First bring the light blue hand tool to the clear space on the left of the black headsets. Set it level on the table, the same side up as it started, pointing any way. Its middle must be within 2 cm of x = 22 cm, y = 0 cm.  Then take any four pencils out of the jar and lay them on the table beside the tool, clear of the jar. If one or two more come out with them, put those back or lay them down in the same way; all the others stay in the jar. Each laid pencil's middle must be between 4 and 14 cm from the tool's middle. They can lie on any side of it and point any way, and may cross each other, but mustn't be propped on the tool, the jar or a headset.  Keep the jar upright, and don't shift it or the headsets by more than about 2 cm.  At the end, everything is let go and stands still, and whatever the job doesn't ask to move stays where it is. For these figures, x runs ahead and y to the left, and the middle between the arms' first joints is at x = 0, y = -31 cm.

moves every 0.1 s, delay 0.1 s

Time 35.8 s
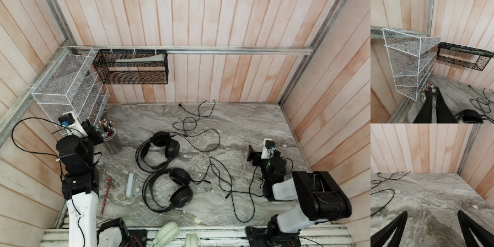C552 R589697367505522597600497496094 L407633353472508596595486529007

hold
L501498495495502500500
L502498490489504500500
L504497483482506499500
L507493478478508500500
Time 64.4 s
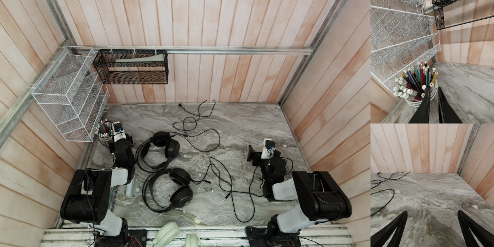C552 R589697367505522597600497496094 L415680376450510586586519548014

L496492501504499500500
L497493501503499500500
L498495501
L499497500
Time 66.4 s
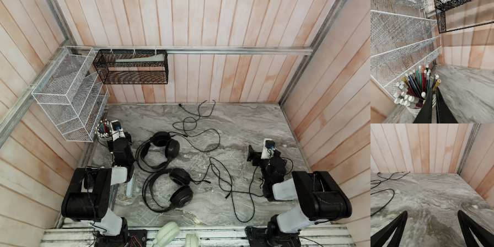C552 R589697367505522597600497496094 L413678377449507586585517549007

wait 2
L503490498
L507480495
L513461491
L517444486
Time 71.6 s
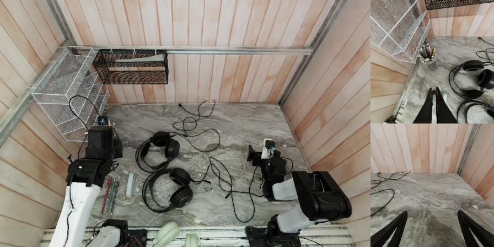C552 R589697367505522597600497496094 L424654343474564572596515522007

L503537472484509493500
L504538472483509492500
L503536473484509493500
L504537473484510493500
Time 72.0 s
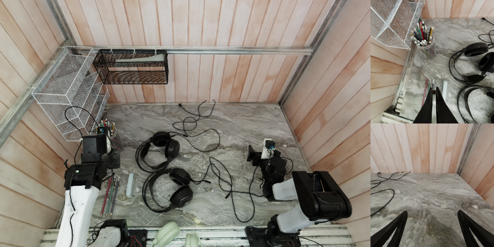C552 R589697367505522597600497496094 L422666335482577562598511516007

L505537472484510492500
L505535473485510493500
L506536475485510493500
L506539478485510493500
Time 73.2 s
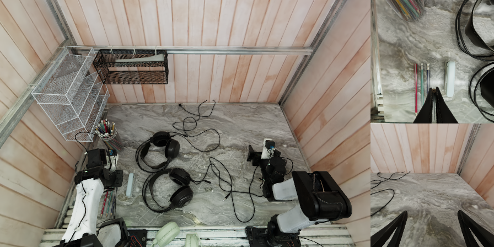C552 R589697367505522597600497496094 L422702327500594535600500501006

L499524518504499500500
L498520517504499500500
L498516516504499500500
L499512515504499501500
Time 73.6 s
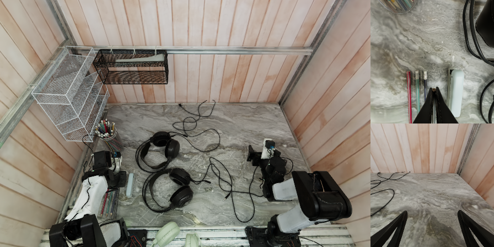C552 R589697367505522597600497496094 L422712330500594534600500500007

L499509513504500501500
L499507511503500501500
L499507508
L500508507
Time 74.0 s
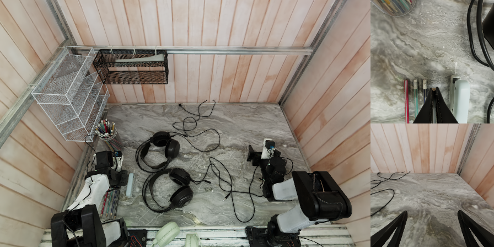C552 R589697367505522597600497496094 L422715333500593536600500500007

L500509505
L500508504
L500505503
L500502503
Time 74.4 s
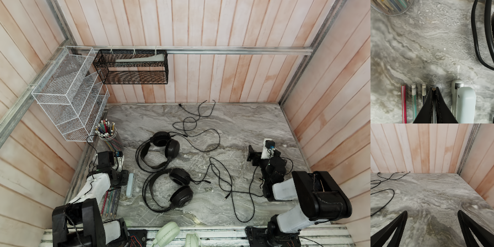C552 R589697367505522597600497496094 L422718335500593537600500500007

hold
hold
hold
L500501498
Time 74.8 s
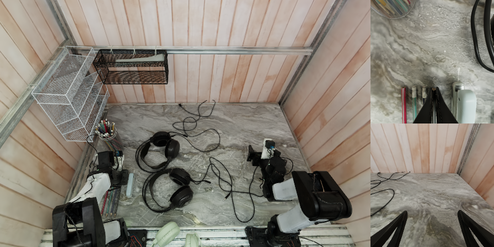C552 R589697367505522597600497496094 L422718335500593538600501500007

L500501498
L500501498
L500501498
L500501498
hold
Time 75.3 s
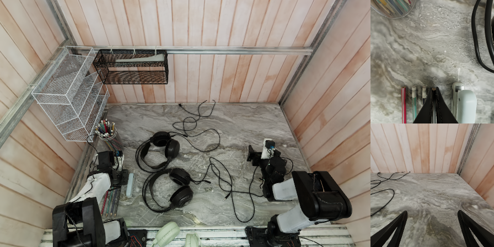C552 R589697367505522597600497496094 L422718335499593538600501500007

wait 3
L500501499500500499514
L500501499500500499508
hold
hold
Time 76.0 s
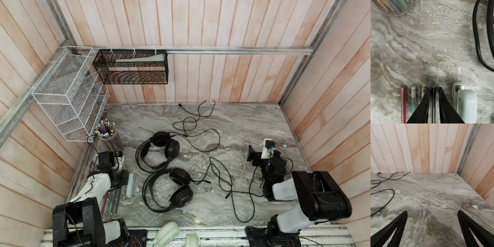C552 R589697367505522597600497496094 L422718335499593537600500500016

hold
hold
hold
L500486501504500500500
L499472501507500500500
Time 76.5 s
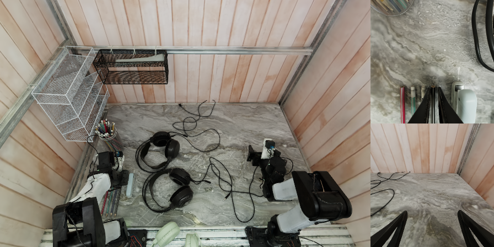C552 R589697367505522597600497496094 L422718335500593537600500500015

L494454501507499500500
L489442502505499500500
L490435503498497500540
L494434499491496500540
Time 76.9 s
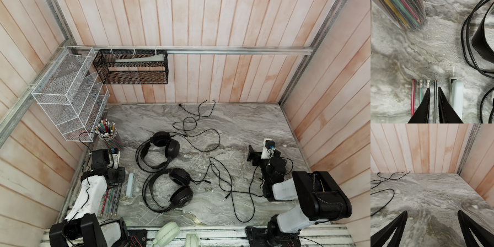C552 R589697367505522597600497496094 L420706336499590544600500503024

L500443493485495499540
L501455487482493499540
L502478483484494499531
L501492482488495499512
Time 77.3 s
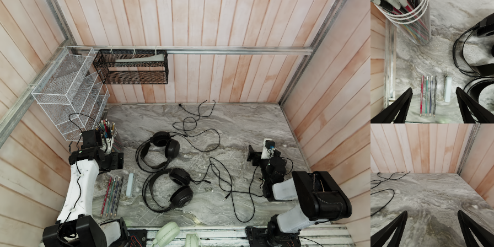C552 R589697367505522597600497496094 L418686339498593538600500506087

L500499484492497500500
L499497491495498501500
L497495496498498501500
L497494499
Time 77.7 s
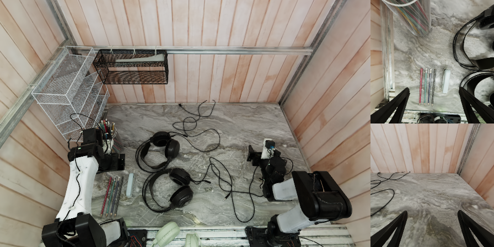C552 R589697367505522597600497496094 L419687335499596530600498508093

L497494501
L498496501
L498498501
hold
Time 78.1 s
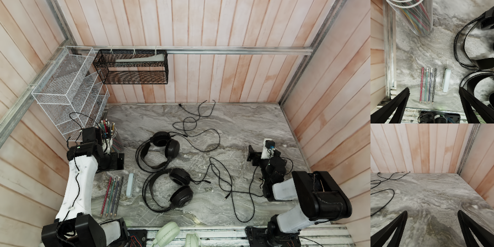C552 R589697367505522597600497496094 L419685335498596529600499510093

hold
hold
hold
hold
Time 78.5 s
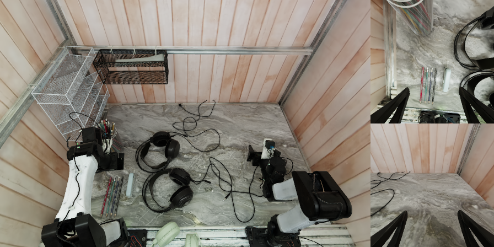C552 R589697367505522597600497496094 L419685335498596529600500510093

hold
hold
hold
hold
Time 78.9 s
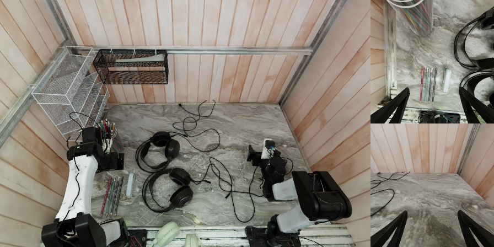C552 R589697367505522597600497496094 L419685335498596529600500510093

hold
hold
hold
hold
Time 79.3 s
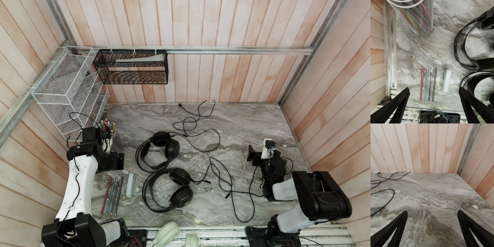C552 R589697367505522597600497496094 L419685335498596529600500510093

done
